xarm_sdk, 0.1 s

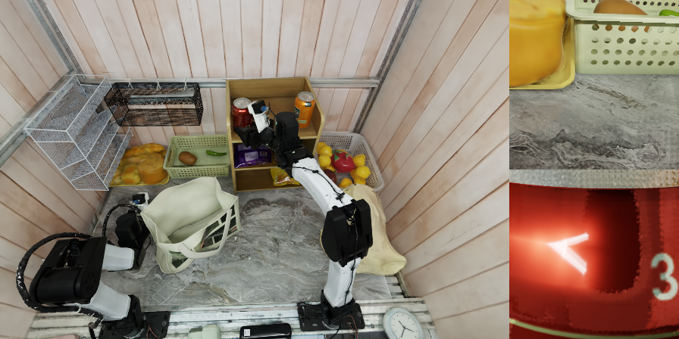R 519 -46 357, 69 72 -9, 72 -69 -1, 66. L 379 301 86, 96 -9 -28, -7 -99 8, 93. Camera -119 -55 879, 64 -3 -77, -4 -100 0
right.set_servo_cartesian([518.7, -46.5, 356.5, -175.0, -84.6, 41.0])
right.set_gripper_position(596)
left.set_servo_cartesian([379.0, 301.4, 86.4, 164.4, -73.3, 10.9])
left.set_gripper_position(850)

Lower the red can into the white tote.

right.set_servo_cartesian([516.0, -48.5, 362.1, -177.9, -85.0, 44.5])
right.set_gripper_position(522)
left.set_servo_cartesian([379.0, 301.4, 86.5, 164.4, -73.3, 10.9])
